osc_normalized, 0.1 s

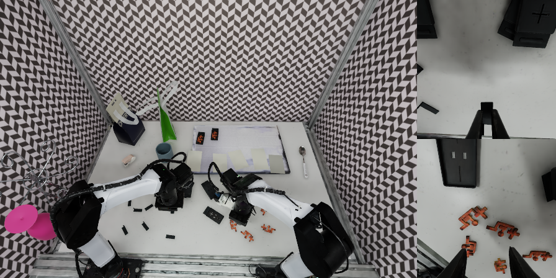R 194 -155 58, -2 -3 -100, 90 -43 -1, 46. L 211 118 58, -3 2 -100, 6 -100 -3, 12. Camera -102 -61 881, 64 5 -77, 6 -100 -2

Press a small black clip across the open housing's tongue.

[-0.017, -0.098, -0.012, -0.009, 0.001, 0.027, 0.03, 0.009, -0.071, -0.007, 0.000, -0.001, -0.073, 0.90]
